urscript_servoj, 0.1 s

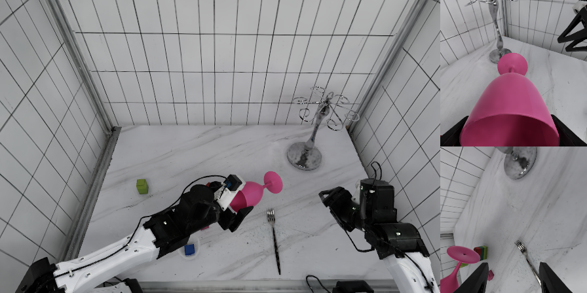R joints 1 44 49 -49 -10 52, 243 -267 212, 71 20 -68, -45 -62 -65, 56. L joints -52 65 46 -2 0 1, 237 -1 240, 56 -74 -37, -80 -60 -1, 81. Camera -130 60 897, 65 -1 -76, 0 -100 1
servoj([0.0178, 0.7638, 0.8546, -0.8492, -0.1754, 0.9144]) # right
rq_move(102) # right
servoj([-0.9020, 1.1423, 0.7944, -0.0363, 0.0033, 0.0139]) # left
rq_move(35) # left

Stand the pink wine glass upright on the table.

servoj([-0.2289, 0.9073, 0.9406, -1.1572, -0.2131, 0.2379]) # right
rq_move(101) # right
servoj([-0.9278, 1.2456, 1.0056, -0.4885, -0.0103, 0.0203]) # left
rq_move(46) # left
